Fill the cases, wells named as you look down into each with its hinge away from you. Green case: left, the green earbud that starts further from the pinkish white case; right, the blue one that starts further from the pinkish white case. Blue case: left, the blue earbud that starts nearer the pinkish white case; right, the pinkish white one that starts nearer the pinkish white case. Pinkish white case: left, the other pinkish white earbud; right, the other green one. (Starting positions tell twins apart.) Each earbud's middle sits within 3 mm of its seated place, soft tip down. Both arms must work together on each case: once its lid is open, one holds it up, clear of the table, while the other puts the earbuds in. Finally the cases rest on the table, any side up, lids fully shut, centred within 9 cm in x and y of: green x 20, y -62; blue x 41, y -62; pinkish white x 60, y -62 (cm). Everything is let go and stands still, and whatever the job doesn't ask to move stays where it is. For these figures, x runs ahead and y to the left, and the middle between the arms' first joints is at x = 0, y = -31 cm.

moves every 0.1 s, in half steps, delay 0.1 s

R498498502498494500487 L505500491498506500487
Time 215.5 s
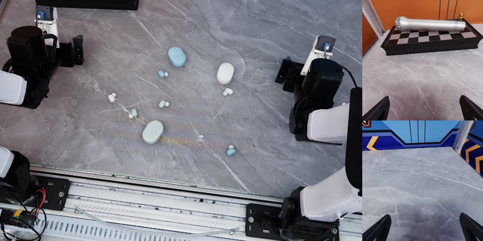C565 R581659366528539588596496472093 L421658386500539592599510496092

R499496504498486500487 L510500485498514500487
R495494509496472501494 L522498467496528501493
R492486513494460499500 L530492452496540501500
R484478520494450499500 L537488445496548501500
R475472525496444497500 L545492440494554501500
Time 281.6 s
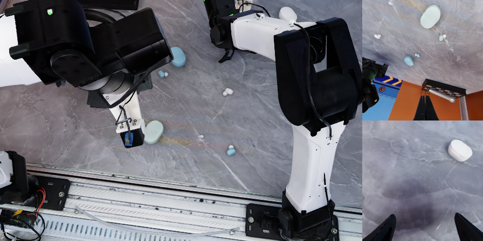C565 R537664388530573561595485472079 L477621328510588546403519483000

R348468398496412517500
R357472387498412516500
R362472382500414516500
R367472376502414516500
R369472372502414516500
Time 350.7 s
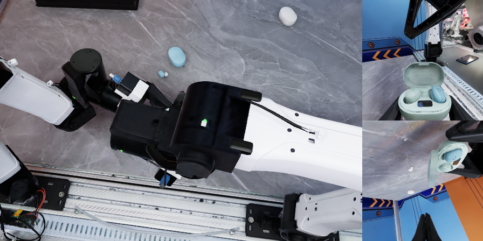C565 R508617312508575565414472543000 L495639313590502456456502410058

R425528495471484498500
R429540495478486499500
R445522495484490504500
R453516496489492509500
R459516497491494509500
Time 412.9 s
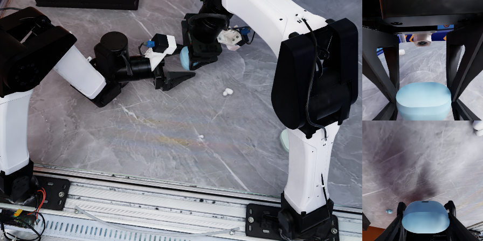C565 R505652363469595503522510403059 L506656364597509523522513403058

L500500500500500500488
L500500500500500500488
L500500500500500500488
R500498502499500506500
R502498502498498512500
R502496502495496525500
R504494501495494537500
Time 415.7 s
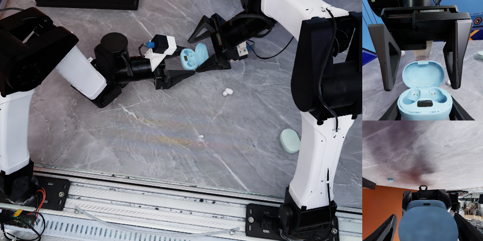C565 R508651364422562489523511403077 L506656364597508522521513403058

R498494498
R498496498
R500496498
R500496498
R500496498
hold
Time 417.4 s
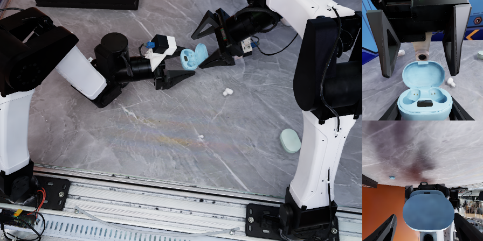C565 R512645365422561490521511403077 L506656364597509522521513403058

R560480482505488489500 L503492494498504498490
R569508471506482483500 L505484489496508497490
R561516472508482481500 L504484487496510497490
R567534471511476476500 L507466479491518493490
R571548471514472470500 L512452470489526489490
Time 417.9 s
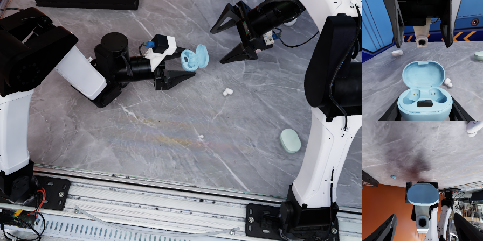C565 R523642363426566488527513404077 L507655362598509519518510402058

R557546473513474474500 L513452472491526491490
R557556471512470470460 L514442468488530487490
R558560468514466466460 L516438464486536486490
R556564467517460462479 L517432458484540484490
R554564467517458462500 L517426456484542484490
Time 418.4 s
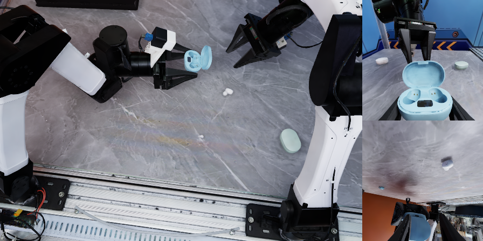C565 R532652359440578482544513411037 L509647356600503500500499400058

R545558476521456461500 L513432460486536484490
R538552483523454461500 L510438466490530485490
R523546487523452461500 L505454477497520490490
R511544489521452461500 L504468487499512494490
R501538492518456465500 L503478494503506496490
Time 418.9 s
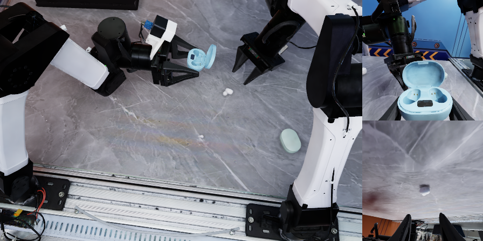C565 R537662354462589476567509426037 L510640351599496484484490402058

R498530496514464470500 L504478498505504495490
R498524500513470476500 L504478499505502493490
R500522500509476479500 L504478501505502493490
R506518499508482483500 L504480501505502495490
R504518499504484485500 L502488500
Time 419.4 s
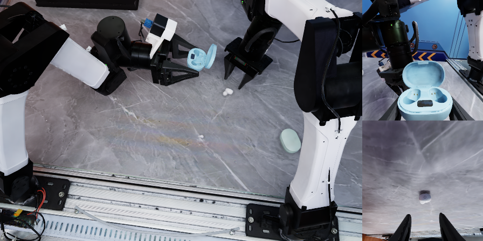C565 R533665353476594477579505439037 L511638351598495483482492402058

R502518500504486485500 L502494500
R496518499504486485500
R494520501502486488500
R500518500503488490500
R506516503501492492500
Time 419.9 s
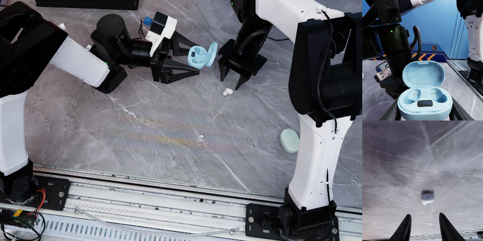C565 R531665353480595477582503443037 L511637351598494482482493402058

R510516503501494492500
R508516503501494492500
R508516503501494492500
R508516503501494492500
R506514503499496494500
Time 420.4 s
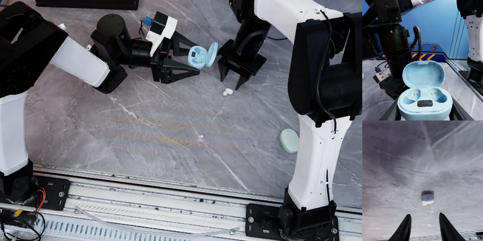C565 R532666353483596478583502444037 L511637351598494482482492402058

R504512501
R502508500
hold
hold
hold
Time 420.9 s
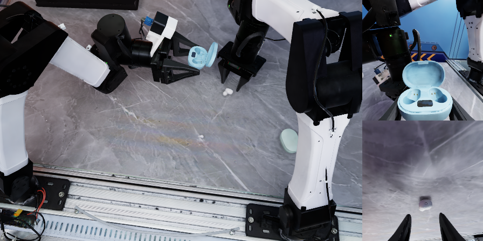C565 R532668353485596477584500446037 L511638351598495482482492402058

hold
R498506498500498500500
R498516496
R497522494500496500500
R501528492
R501528490
R501528492
R501526492
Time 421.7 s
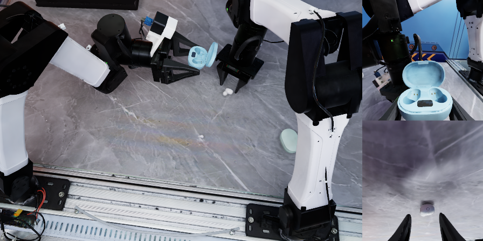C565 R532671353485596478585501447037 L511638351598495482482492402058

R501524492
R501524492
R501520492
R501516492
R503512492
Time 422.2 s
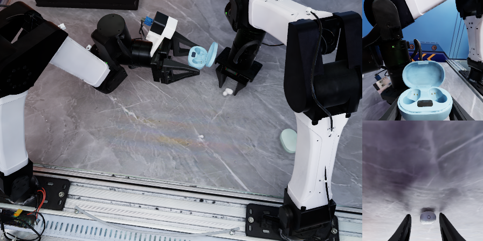C565 R532673353485596478585501447037 L511638351598495482482492402058

R503510492
R503510490
R503510490
R503508492
R501506496
R502502498
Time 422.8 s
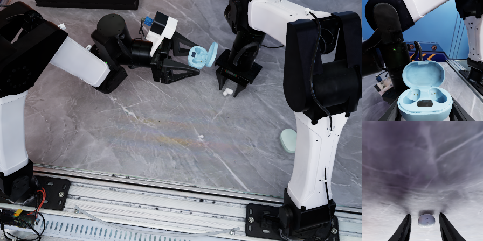C565 R532674352485596477585500447037 L511638351598495482482492402058

hold
hold
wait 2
R500498500500500500477
R500498500500500500477
R500498500500500500488
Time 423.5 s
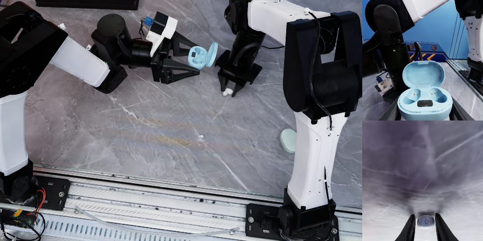C565 R532674352485596477585500447019 L511638351598495482482492402058

R500498500500500500495
R500500500500500500495
R500500500500500500495
R500484500500500500505
R502470500
R511446489506498499500
R520422479510498499500
R522420479512498500500
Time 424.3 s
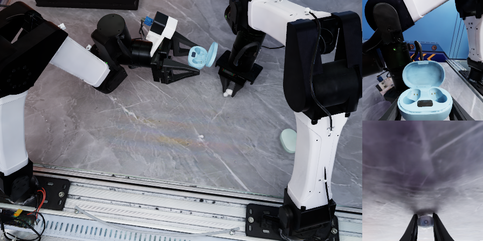C565 R533672351486596476585499448019 L511638351598495482482492402058

R528418464520496499500
R536428451524496497500
R543432442526496495500
R537424455537494493500
R534422463544492494500
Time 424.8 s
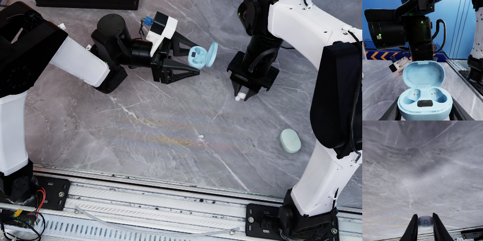C565 R539658339489599487587504451019 L511638351598495482482492402058

R526432470541492493500
R519430473545492492500
R513428474549490492500
R506446483537492493500
R499440490541492493500
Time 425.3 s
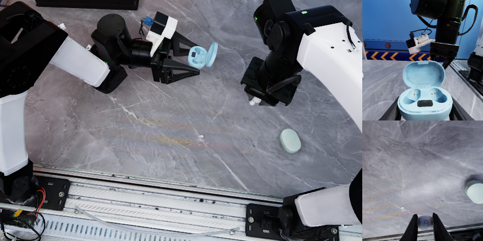C565 R542645330493599512590512458019 L511638351598495482482492402058

R495440495545494492500
R483436492551492491500
R476424499558494493500
R464426515560498492500
R457432526560500494500
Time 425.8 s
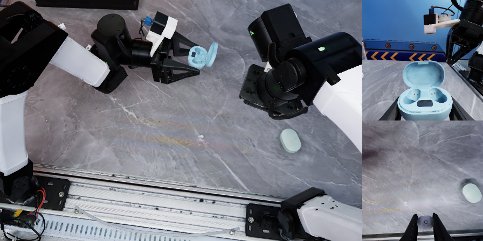C565 R538635326496593537595515473019 L511638351598495482482492402058

R449436541560502494500
R442434550562504498500
R458444548551508502500
R452448554547510504500 L501502496502502500490
R445452559545508504500 L501502492502506502490
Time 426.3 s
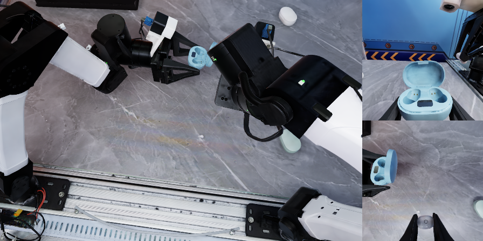C565 R527628330498580560598515484019 L511638351598495482482492402058

R437452558545506504500 L503502492504508501490
R431450561543504507500 L505502489504512503490
R437448562542506511500 L505502489504512503490
R441448562538506511500 L505506489502512504490
R452444550534506514500 L503508490502510504490
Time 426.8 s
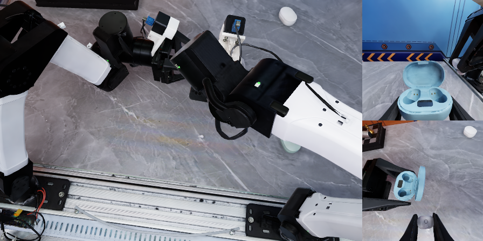C565 R516628337501570572599511488019 L512637350597496477476495403058

R461444543530504514500 L501508494501506504490
R468446536526502515500 L499508496
R476458535522502513500 L500508498
R480468535520502512500 L500504498
R484474532518504512500
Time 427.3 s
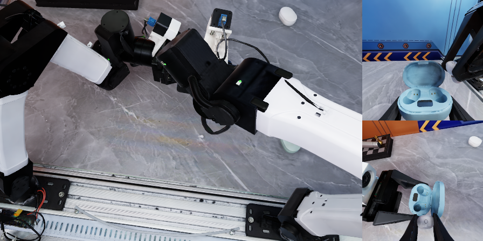C565 R511627342499564577599514490019 L512638349597497474474495404058

R489476528515504510500
R493482525513504508500
R497488525511504509500
R497492525511504509500
R497494525509504507500
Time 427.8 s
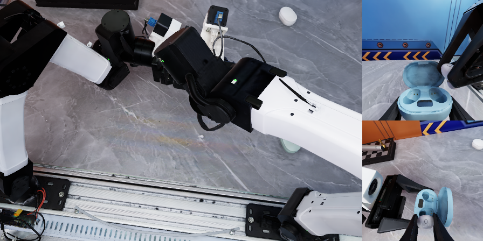C565 R511628344499563578598515489019 L512638349597497474474495404058

R495488521509502509500
R494484517509502509500
R494480513509502509500
R493480511509500509500
R493480511509502509500
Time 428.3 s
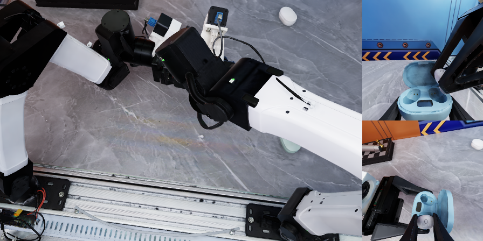C565 R511629345500562578598514489019 L512638349597497474474495404058

R493480511509502509500
R495482511507502509500
R499486506507502507500
R501488504505502505500
R500492500
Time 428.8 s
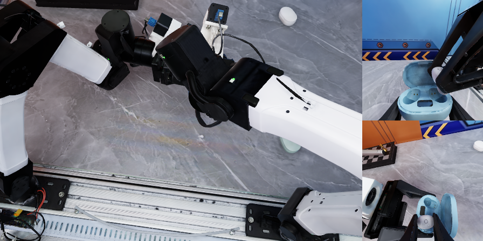C565 R510627347498560580598518489019 L512638349597497474474495404058

R502492500
R502494500
R502494500
hold
hold
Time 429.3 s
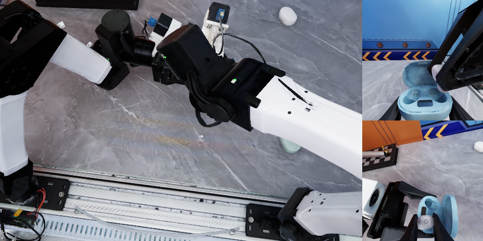C565 R510626347497559581598519489019 L512638349597497474474495404058

hold
R504502499504498499500
R506502501508496499500
R506506503510494499500
R505504505510494499500
R501500506508494499500
R497498504506496499500
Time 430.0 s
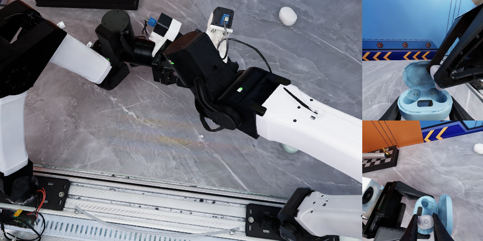C565 R511627347496556583598520491019 L512638349597497474474495404058

R497498504
R496502502
R496508502
R496514501
R496518501
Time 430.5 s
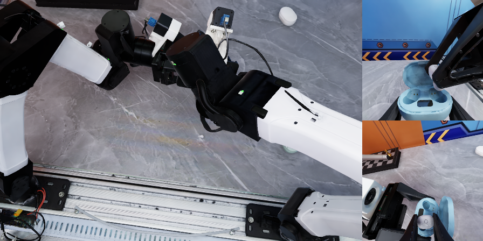C565 R511627347495554584598520493019 L512638349597497474474495404058

R496522501
R494520501
R494516501
R494518501
R496518501
